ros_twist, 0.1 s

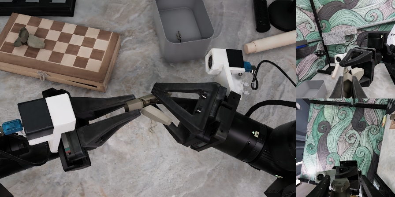R 229 -22 282, 40 90 19, 15 14 -98, 49. L 207 17 296, 28 -94 20, -92 -32 -22, 14. Camera 56 2 630, 44 -3 -90, -2 -100 2

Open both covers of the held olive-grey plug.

right_twist: {linear: {x: -0.001, y: -0.003, z: 0.001}, angular: {x: 0.00, y: 0.02, z: -0.02}}
right_gripper: {position: 0.050}
left_twist: {linear: {x: 0.001, y: -0.004, z: 0.002}, angular: {x: 0.03, y: -0.02, z: 0.00}}
left_gripper: {position: 0.000}
